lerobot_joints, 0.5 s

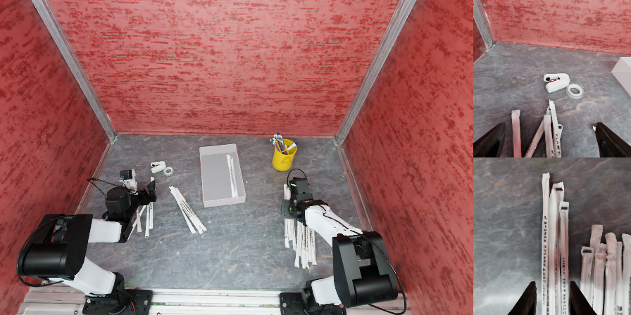R joints 9 82 40 -20 4 12, 314 -269 50, 47 -1 -88, -6 -100 -2, 30. L joints 2 90 20 51 0 -5, 386 311 96, 94 2 -34, 4 -100 8, 90. Camera -121 -55 894, 63 0 -78, 1 -100 1
{"right_j1.pos": 8.8, "right_j2.pos": 82.3, "right_j3.pos": 39.6, "right_j4.pos": -19.8, "right_j5.pos": 3.7, "right_j6.pos": 12.2, "right_grip.pos": 34, "left_j1.pos": 1.6, "left_j2.pos": 89.9, "left_j3.pos": 19.7, "left_j4.pos": 50.6, "left_j5.pos": 0.2, "left_j6.pos": -5.3, "left_grip.pos": 100}

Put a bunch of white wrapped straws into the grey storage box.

{"right_j1.pos": 8.9, "right_j2.pos": 81.8, "right_j3.pos": 40.5, "right_j4.pos": -17.3, "right_j5.pos": 5.5, "right_j6.pos": 12.1, "right_grip.pos": 32, "left_j1.pos": 1.6, "left_j2.pos": 89.9, "left_j3.pos": 19.7, "left_j4.pos": 50.6, "left_j5.pos": 0.2, "left_j6.pos": -5.3, "left_grip.pos": 100}
